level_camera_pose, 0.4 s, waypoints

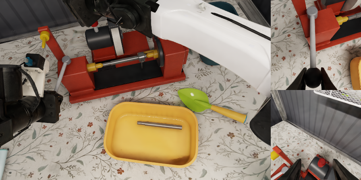R -156 330 431, -62 42 67, 70 -10 71, 60. L -250 480 242, 8 78 63, 99 -1 -11, 28. Camera 625, -7 88 47, 100 8 0
R461582358438542567570490571060 L438620310508578563599499489028

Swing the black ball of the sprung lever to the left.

R462592360442547566574497567061 L438620310508578563599499489021
